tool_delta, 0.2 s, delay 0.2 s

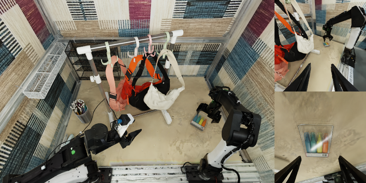R 438 808 422, -3 100 -2, 79 2 -61, 92. L -15 555 250, 81 26 53, 55 0 -84, 51. Camera 881, -1 78 62, 100 1 0

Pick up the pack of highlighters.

R505495522505504501500 L500500500500500500499
